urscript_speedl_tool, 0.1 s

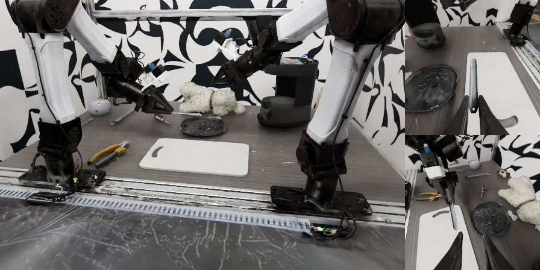R 48 186 854, -73 53 43, 48 -4 87, 31. L -107 276 847, 88 44 -15, -18 3 -98, 13. Camera 393, 0 39 92, 100 0 0

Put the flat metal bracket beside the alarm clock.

speedl(in_tool([0.086, 0.232, -0.145, -0.95, -0.12, 0.74]), a=5) # right
rq_move(156) # right
speedl(in_tool([-0.137, -0.103, -0.215, 1.02, -0.04, -0.53]), a=5) # left
rq_move(255) # left
